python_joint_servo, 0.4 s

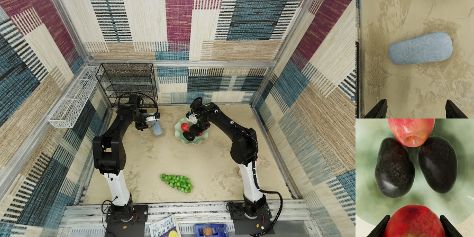R joints 29 127 119 -72 1 -10, 413 -80 101, 12 7 -99, 62 -78 3, 56. L joints -4 111 98 -50 10 79, 470 245 142, 41 -20 -89, -91 -13 -39, 66. Camera -113 59 882, 63 -1 -77, -2 -100 0
right.servo_j([0.504, 2.225, 2.071, -1.260, 0.009, -0.175])
right.gripper.move(0.056)
left.servo_j([-0.074, 1.936, 1.703, -0.879, 0.170, 1.379])
left.gripper.move(0.066)

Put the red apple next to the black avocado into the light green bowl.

right.servo_j([0.480, 2.239, 2.016, -1.228, 0.005, -0.211])
right.gripper.move(0.045)
